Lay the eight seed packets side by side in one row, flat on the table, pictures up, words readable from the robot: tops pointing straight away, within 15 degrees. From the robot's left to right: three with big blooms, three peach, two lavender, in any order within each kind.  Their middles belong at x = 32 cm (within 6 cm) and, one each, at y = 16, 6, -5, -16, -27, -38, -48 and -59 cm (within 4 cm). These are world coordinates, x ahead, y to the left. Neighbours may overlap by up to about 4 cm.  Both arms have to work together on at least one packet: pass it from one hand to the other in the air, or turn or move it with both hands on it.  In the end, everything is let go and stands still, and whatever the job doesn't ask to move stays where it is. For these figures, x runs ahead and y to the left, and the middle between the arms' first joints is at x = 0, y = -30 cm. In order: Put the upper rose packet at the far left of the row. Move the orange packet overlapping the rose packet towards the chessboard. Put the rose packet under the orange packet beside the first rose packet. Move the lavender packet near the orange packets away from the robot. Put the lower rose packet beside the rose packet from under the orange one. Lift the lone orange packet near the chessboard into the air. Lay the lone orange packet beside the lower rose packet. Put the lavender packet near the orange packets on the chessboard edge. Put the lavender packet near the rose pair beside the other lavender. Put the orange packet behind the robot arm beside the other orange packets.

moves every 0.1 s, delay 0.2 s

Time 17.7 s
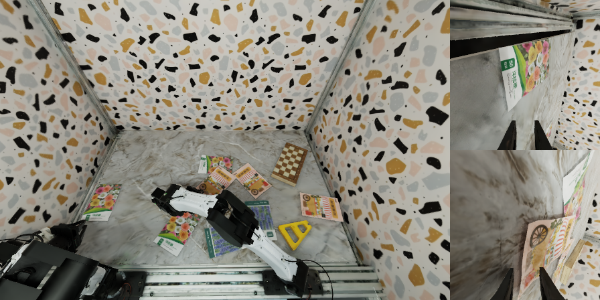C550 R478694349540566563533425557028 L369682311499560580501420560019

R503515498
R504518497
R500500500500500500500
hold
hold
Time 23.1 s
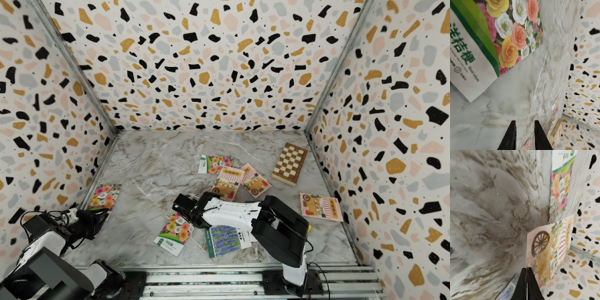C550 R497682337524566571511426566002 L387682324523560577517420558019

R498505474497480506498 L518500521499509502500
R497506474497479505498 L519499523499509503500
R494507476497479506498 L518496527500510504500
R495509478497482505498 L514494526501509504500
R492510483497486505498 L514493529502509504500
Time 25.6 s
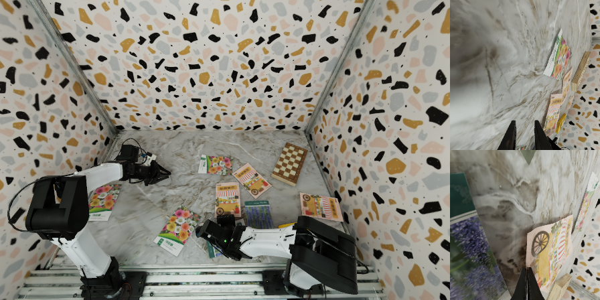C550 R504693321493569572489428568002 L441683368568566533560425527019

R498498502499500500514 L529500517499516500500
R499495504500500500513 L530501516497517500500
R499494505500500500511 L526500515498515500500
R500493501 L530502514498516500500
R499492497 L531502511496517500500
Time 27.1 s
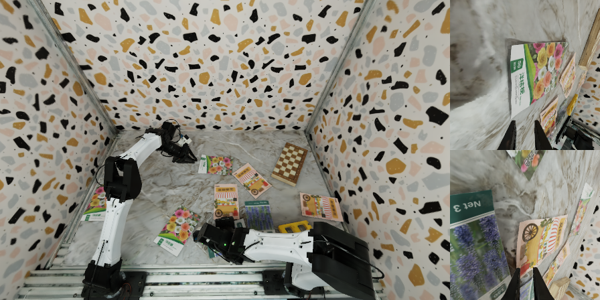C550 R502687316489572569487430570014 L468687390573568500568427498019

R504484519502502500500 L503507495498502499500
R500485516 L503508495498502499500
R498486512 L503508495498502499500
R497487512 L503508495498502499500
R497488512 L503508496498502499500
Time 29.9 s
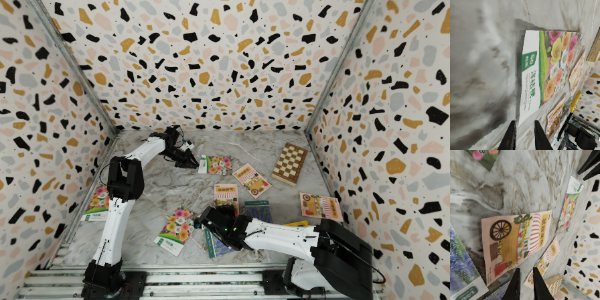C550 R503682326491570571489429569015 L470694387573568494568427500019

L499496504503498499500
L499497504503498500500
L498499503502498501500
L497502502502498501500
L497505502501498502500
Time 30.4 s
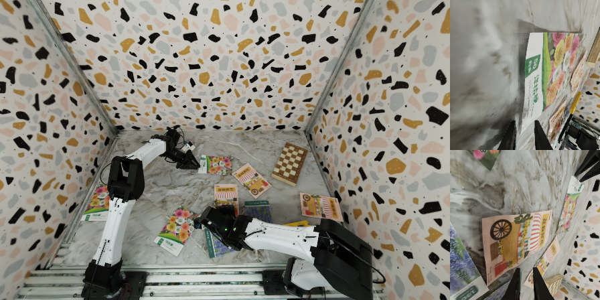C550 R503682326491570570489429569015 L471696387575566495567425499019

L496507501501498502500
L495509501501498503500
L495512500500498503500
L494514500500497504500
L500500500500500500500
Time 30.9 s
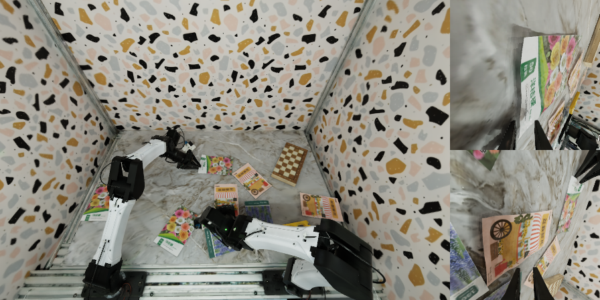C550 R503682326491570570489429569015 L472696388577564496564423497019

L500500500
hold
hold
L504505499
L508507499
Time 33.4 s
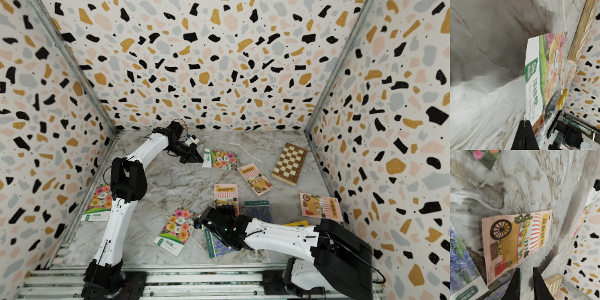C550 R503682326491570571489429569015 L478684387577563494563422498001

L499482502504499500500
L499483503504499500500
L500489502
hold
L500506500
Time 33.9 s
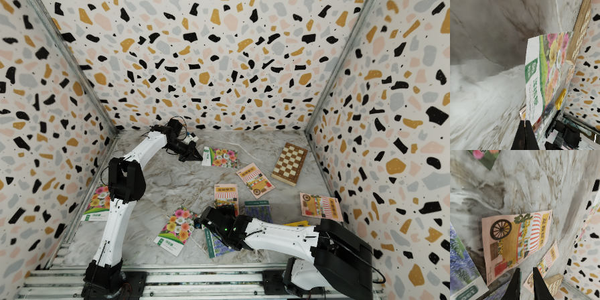C550 R503682326491570571489429569015 L477679387577564496564423497001

L500507500
L500507500
L500506500
L500506499
L500506499
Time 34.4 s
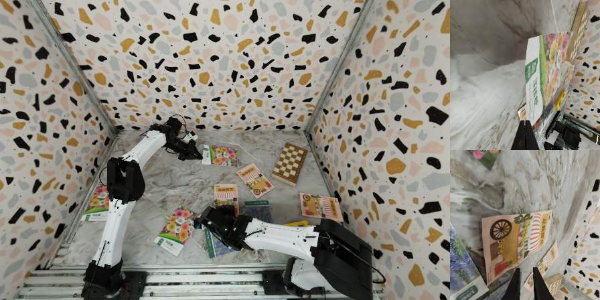C550 R503682326491570571489429569015 L477678388577564497564423496001

L500506499
L500505499
L500504500
L500504500
L500503500
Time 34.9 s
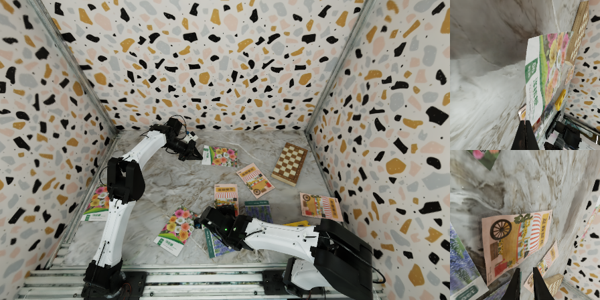C550 R503682326491570571489429569015 L477678388577564497564423497001

L500503500
L500503500
L500503500
L500503500
R506501500496503504500 L491502492499495500500
R511501501492506507500 L482502484498489501500
R516502501487510510500 L472495476498482502500
R517501498484511514500 L469474484505478501500
R511499495486508513500 L475462502512480500500
R509499493485508514500 L474465505512479500500
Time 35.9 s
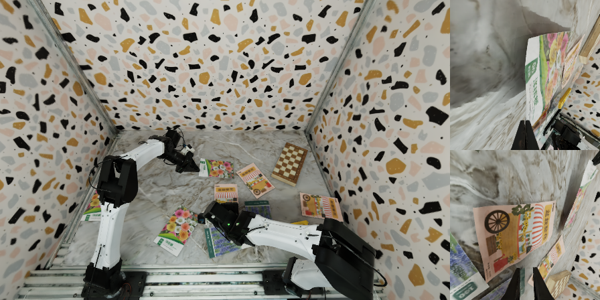C550 R508683328494574567497433574015 L472688375574567494567427513001

R509500493484509515500 L472475499509478501500
R508500494485508514500 L474485493505481501500
R509500494485509515500 L470483492504479502500
R509500493484509516500 L469480493506478502500
R507499493486507514500 L472481493505480502500
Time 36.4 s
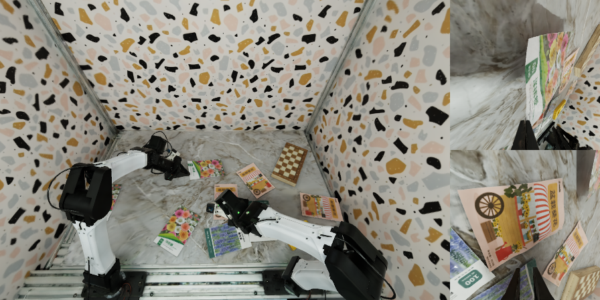C550 R515683329493583555516446583015 L462683369571569513565429526001

R507498493485508515500 L470480491505479502500
R506497492484508516500 L468482491505478502500
R505497493486507515500 L471486490504480502500
R506497492485508515500 L468485489503479503500
R506497492484508516500 L467485488504477503500
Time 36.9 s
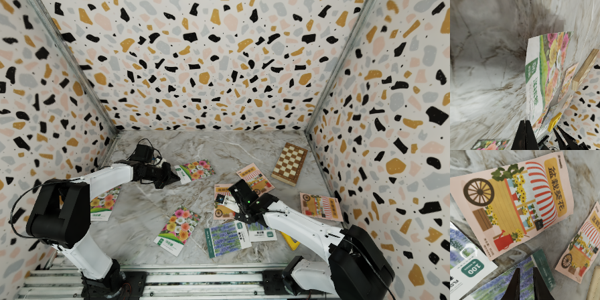C550 R522684330490590543534463587015 L452682360563572528560431542001

R504497493486507515500 L470487488503480503500
R504497492485508516500 L468487486503479503500
R505499491484508516500 L466488486503477503500
R504499492485507514500 L469491486502480502500
R504500492484507515500 L467491483502479503500
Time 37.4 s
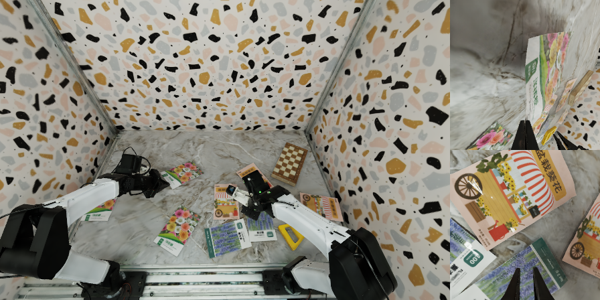C550 R527684330482593531549481585015 L441680352553575541551434555001

R504501490483507516500 L465491482501477503500
R503500491485507515500 L469494482501480503500
R504499491484507515500 L467494480500479503500
R503498491483507517500 L464496477499477504500
R502498492485506515500 L468498478498480503500
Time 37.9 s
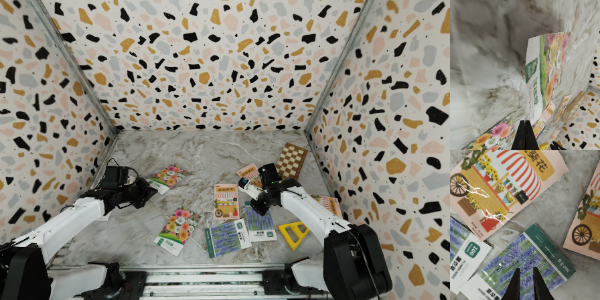C550 R534684331474594520563501578015 L431678344540576552539435566001

R503498491485507516500 L466498475498479503500
R502498490484506517500 L464499473497477503500
R501497491486505516500 L469501475497480503500
R503497492485506516500 L467501473497479504500
R502496491485506518500 L465502471496478504500
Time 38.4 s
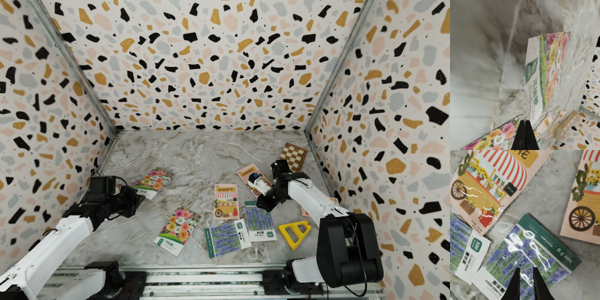C550 R540685332464593509572522566015 L419676335525578558524437574001

R501495492486506516500 L468503473496480503500
R503495492485507517500 L469504473496480503500
R503494491484508519500 L469507472496480503500
R507494493481511521500 L473513475496483503500
R509494492480512522500 L479515480497486503500
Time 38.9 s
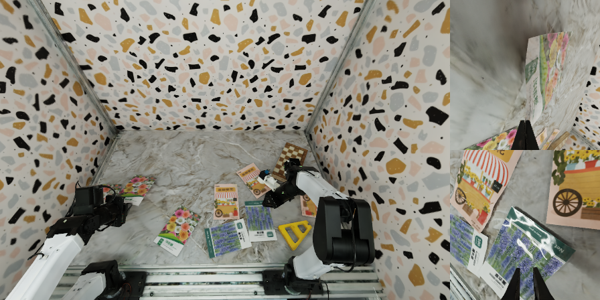C550 R546685333453588500575540552015 L409676327509580560508440579001

R507492492480512523500 L488517488498492502500
R506490492480513523500 L492515493500494502500
R504491492481513522500 L493511498501496502500
R503492492481512522500 L493506502503496503500
R498496492485509519500 L493501504504497503500
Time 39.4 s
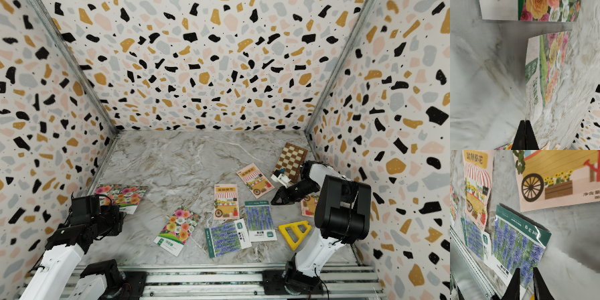C550 R556687335436576492573564524015 L404682320502583556499444583001

R494500493488507516500 L493500503504497503500
R490501492493504512500 L494505501503497502500
R488501494495503510500 L494511500503497502500
R489499495497502509500 L494516498503497502514
R489499495497502508500 L494518499503497502509
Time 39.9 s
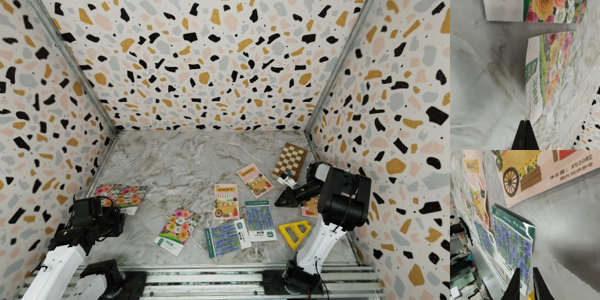C550 R558690334428568489568573511015 L404684320501582557499443582001

R489497495498502508500 L494516501504497502506
R490496495498502508500 L494514503505498503500
R489495494497502508500 L493511504505498503500
R489495494497502508500 L493508505505498503500
R489495494497502508500 L493503506505498503500
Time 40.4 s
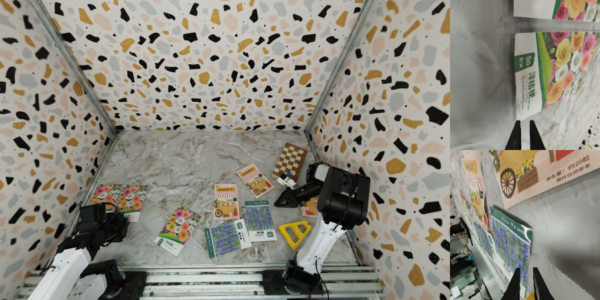C550 R558691334428568489567573511015 L404693317501583555498445583009

R490495494497502507500 L494499506505498503500
R493496494497501505500 L494497505504498502500
R496496496498501503500 L494497503504498502500
R498497498 L495498502503498502500
R499499498 L495497498503499502500
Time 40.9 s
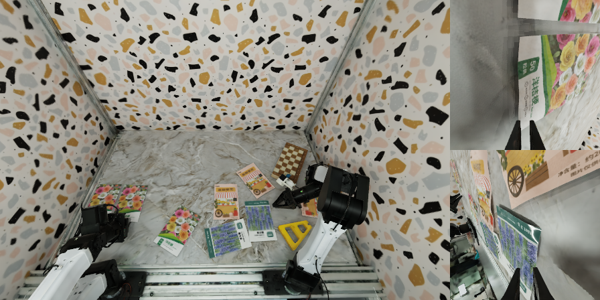C550 R556690333424563489563577508015 L404695318501582557498443582009

L496496493502499502500
L497490487
L500488482
L501492482
L502490486497501500500
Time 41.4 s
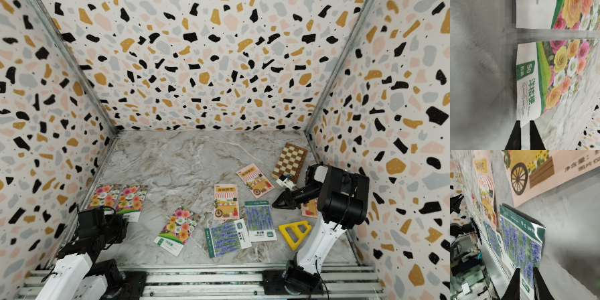C550 R555690333422562489562578507015 L402692317498580560497440580009

L501487489497501500500
L501482493
L500482495
L501485495
L501488496
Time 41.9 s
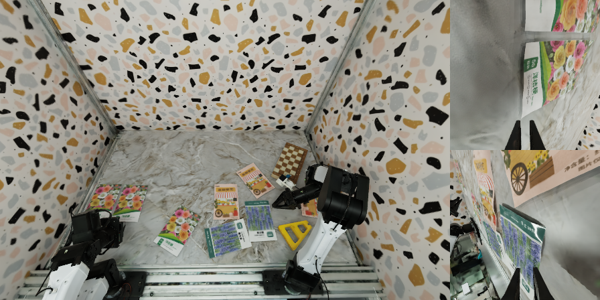C550 R555690333422562489562578507015 L402689313497581559497441581009

L501487497500501500510
L501485498501501500510
L501484499501501500505
L501487500
L501490500
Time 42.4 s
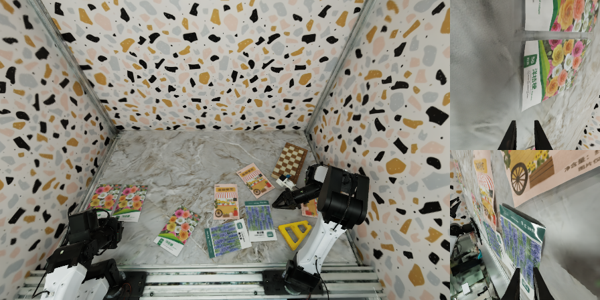C550 R555690333422562489562578507015 L402686312497582558497442582019

L501492500
L500492500
L500492501
L500491501
L501493501
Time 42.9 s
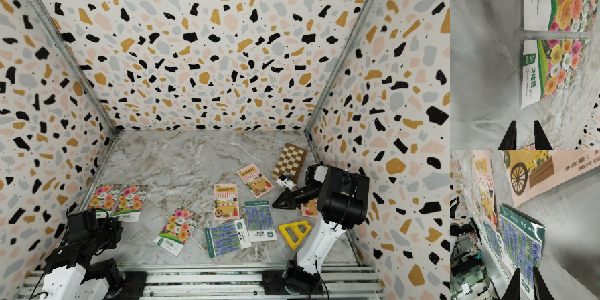C550 R556690333423562489562578507015 L402685311497582557497443582019

L501495501
hold
hold
hold
hold
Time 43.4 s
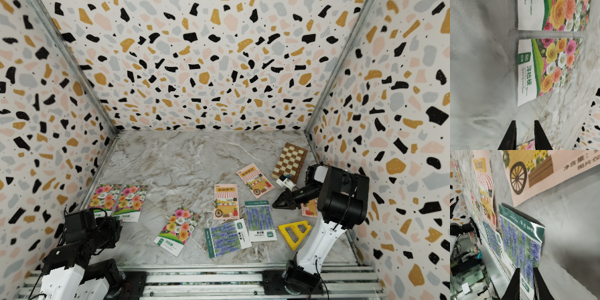C550 R556690333423562488562578507015 L402683311497581558497441581019

R500502502501498500500
R500505503501496500500
R500508503501496500500
R500510503501497500500
R500512502
R500514502
R499516501
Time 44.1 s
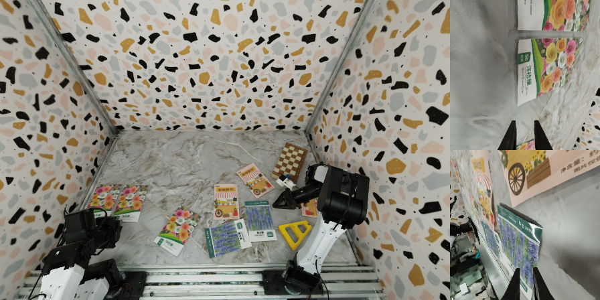C550 R556691333424563488563577508015 L402683311497581558497441581019

R499516500
R498516499
R498516498499498502500
R498516498498498502500
R498517498498498502500
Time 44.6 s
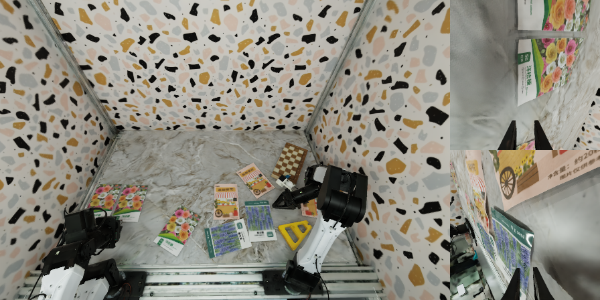C550 R556693334424564489563577509015 L402683311497581558497441581019

R498517498
R498515498
R500500500500500500500
hold
hold
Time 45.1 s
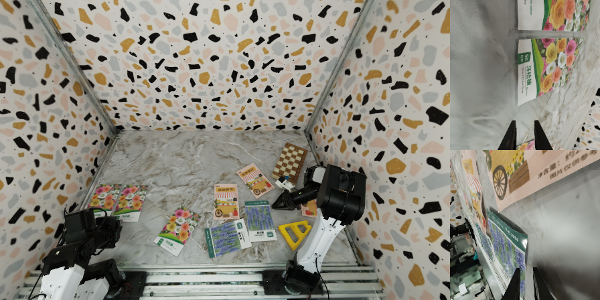C550 R556695334423563489563577508015 L402683311497581558497441581019

hold
R494502499
R490504499
R488504499
R486504500
R489506502501500500496
R493508503
R496509504501500500486
R497510503501500500489
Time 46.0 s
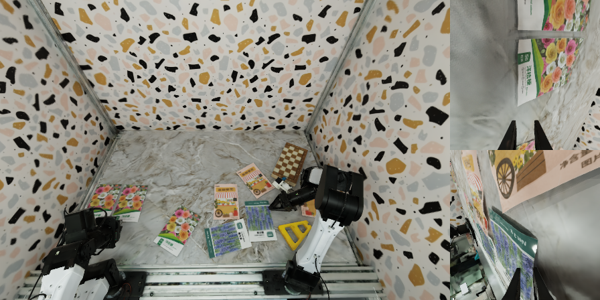C550 R553696332423563488563578507013 L402683311497581558497441581019

R497508502
R498508502
R498502502
R498495502
R498480502
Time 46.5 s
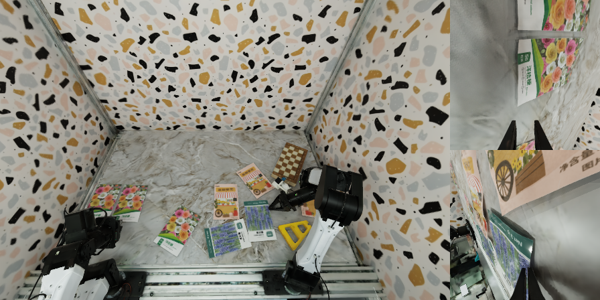C550 R552696333423563489562578507003 L402683311497581558497441581019

R498464502
R499449502
R498442501
R497459497497499501498
R496477494495499502498
R495491493495499502498
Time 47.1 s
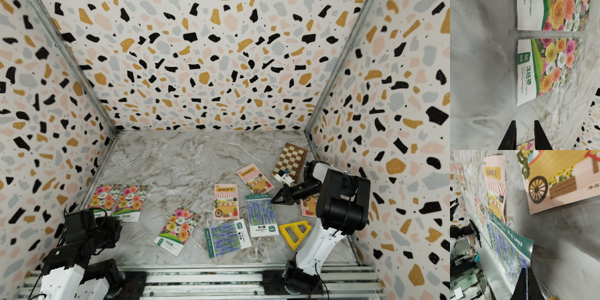C550 R553683335424565492564576511003 L402683311497581559497441581019

R496496496496499502498
R497497498497499501498
R497498499
R498498500
hold
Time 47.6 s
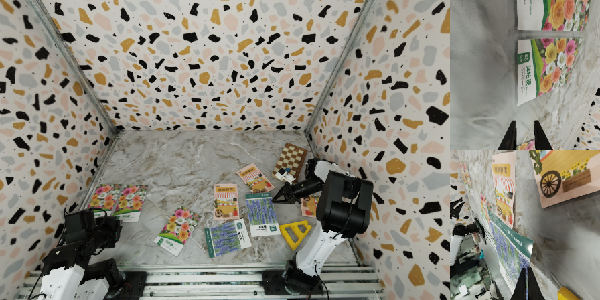C550 R552679333424564489563577509003 L402683311497581559497441581019

hold
hold
R500502501
R500502500
R500502500
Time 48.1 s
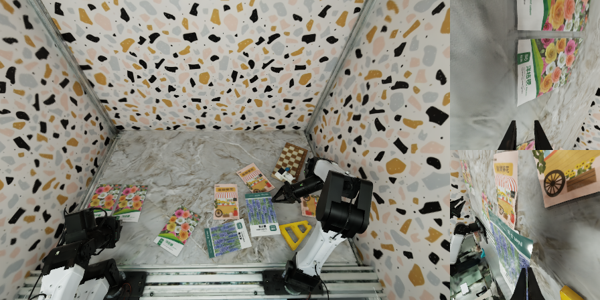C550 R552678333424564489563577509003 L402683311497581559497441581019

hold
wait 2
R493502512500506500498 L504501501501506499500
R486503525500513500498 L508501501501512498500
R479503537501518500498 L512501502501518498500
R475502544502523501498 L515501503501522498500
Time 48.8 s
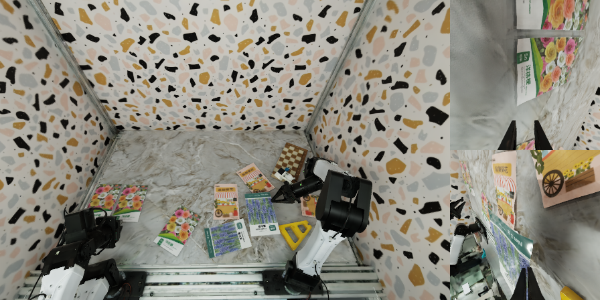C550 R551679334424564489564577506003 L403683312499581559498441581019

R478499542504522502498 L516500503502522498500
R479495546505524502498 L517498504504522498500
R480492551507525502498 L517498504505523498500
R481491548507523502498 L516498504504522498500
R480490550507523502498 L516498504504523497500
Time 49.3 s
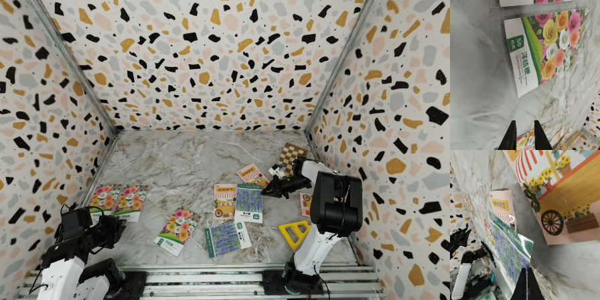C550 R542683346425566502565575488003 L407684312513581558513441580019

R480490553508524502498 L517497504504524497500
R483489550508522502498 L516496504505522498500
R483489552509523501498 L517496504506522498500
R484488555509524500498 L517496503506523497500
R486489552509523499498 L516497503505521497500
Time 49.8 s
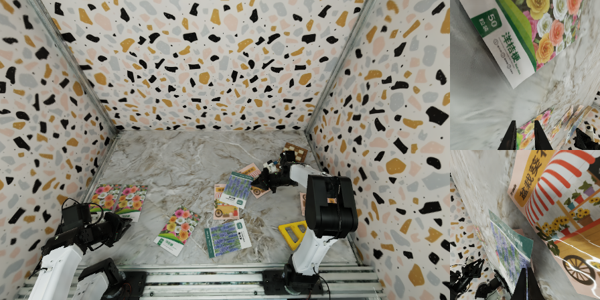C550 R533685359428566519561574471003 L412685314529579553529440574019

R485490553509524499498 L516497502505522496500
R486493555508525500498 L517497502505522496500
R487494552507524500498 L516496501505521496500
R486494555508524500498 L518496501505522496500
R486489559510525500498 L520497499505525496500
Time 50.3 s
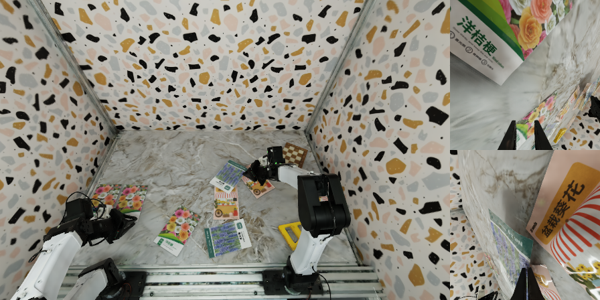C550 R525686372436568535554573458003 L416685316544577546544437564019

R490486552511521500498 L519497498504521496500
R494489544511518500498 L519497497503522495500
R498494538510515500498 L521498496503524494500
R500498532510511500498 L524498496503528493500
R501499526510508501498 L525497495503529493500
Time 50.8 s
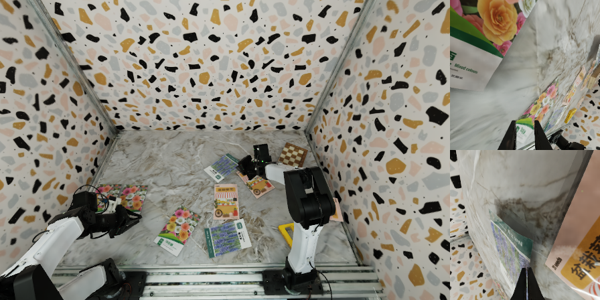C550 R518690384446570547545571446003 L420685318555575536557434550019

R502496521510505501498 L525496494503530493500
R502494519511504501498 L525496493503530492500
R501495516510503501498 L524496492502529492500
R501495514509502500498 L524497490501529491500
R502496511508502500498 L524496489500529491500
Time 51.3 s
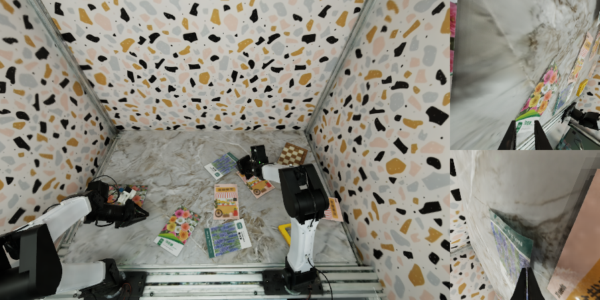C550 R518693388449569551542572445003 L427686320567572517568431525019

R502496510507502500498 L524495489500529491500
R502496509507502500498 L523495488499529491500
R502496509507502500498 L523494487499528491500
R502496509507502500498 L522494486498528491500
R502496509507502500498 L521494485497528492500
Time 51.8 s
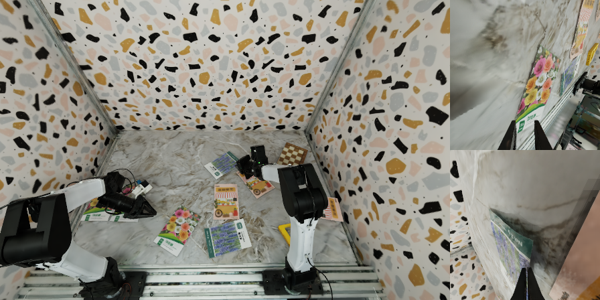C550 R518694389449568553542573446003 L435686322572569494569428497019

R500493510506502500514 L519496484496526492500
R499489512506501500513 L516498483495524493500
R501487507505501500510 L511504481494518495500
R503485504505501500500 L506508481494513496500
R507479499505500500500 L503509481493508498500
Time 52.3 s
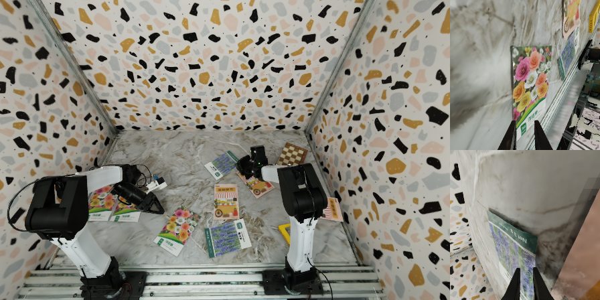C550 R518694389450568554541573446014 L443687324570565472559424471019

R510474495505500500500 L501509483493505498500
R509471496506500501500 L501505485493503499500
R507464500507500501500 L501503486494502499500
R507464503507500501500 L501501486494502499500
R507466503506500500500 L501501485494502498500
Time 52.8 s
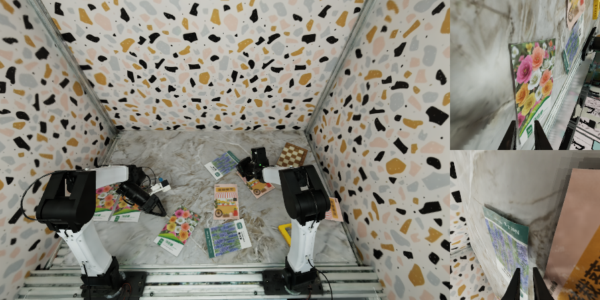C550 R519693386451569553541572445014 L443690323569565468556424468019

R507467502506500500500 L501501485493502498500
R506469503506499500500 L501501485493501499500
R506470504507499500500 L501501485493501499500
R506470505507499500505 L501500485493501499500
R505469505507499501505 L501500485493501499500
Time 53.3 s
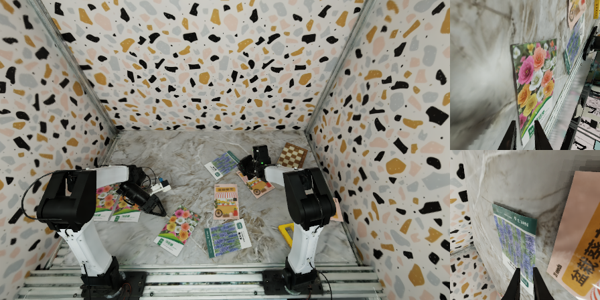C550 R520689385451569553541572444014 L443691323569565468556424467019

R504468506508499501500 L501499487494501499500
R504469507508499501500 L501498491495500499500
R503471507508499501500 L501497495
R503473507508499501500 L501498498
R502473508508499501500 L501499499
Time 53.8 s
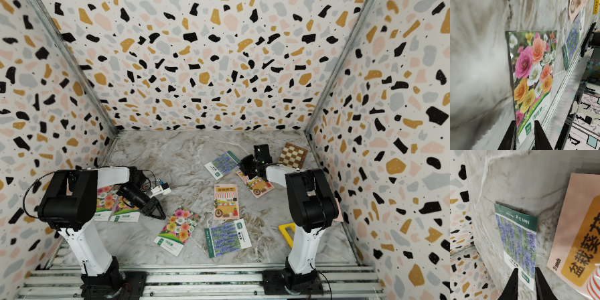C550 R521687384451569553541572444018 L443691319569563464555422471019

R502473508508499501500
R502473508508499501500
R502475508507499501500
R501483506505499501500
R499491505503499500500
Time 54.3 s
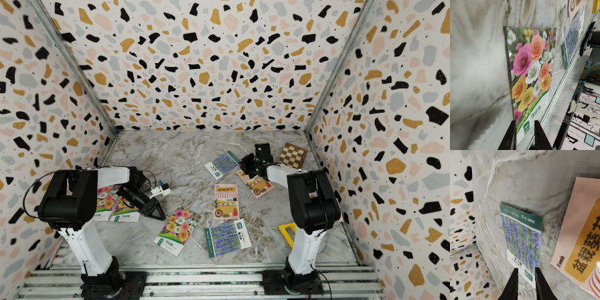C550 R522684385451568555541573446018 L443691319569562463555422472019

R499498502
hold
hold
hold
L502503500
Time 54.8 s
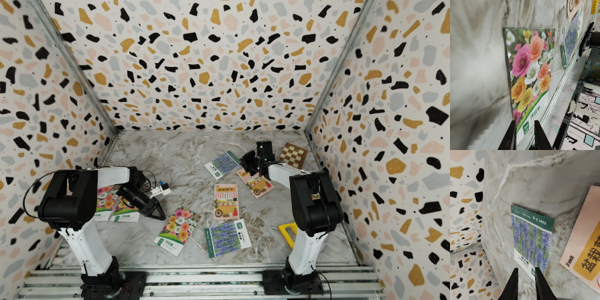C550 R522680386451566557541575449018 L443691319570562463555421472019

L503505499501499500500
L503506500
L502507502
L501508505503498501500
L500509505
L500511505
L500511506
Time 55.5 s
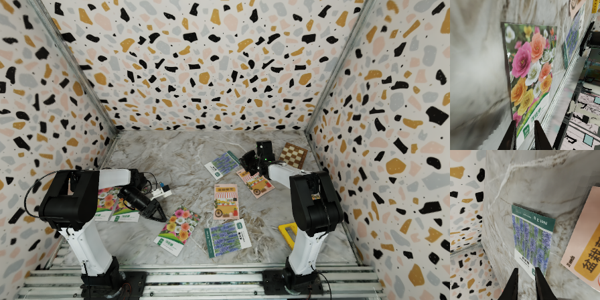C550 R522680386451565557541576449018 L444693317570561463555421472019

L500511505
L500511505
L500511505
L500510505
L500500500500500500500
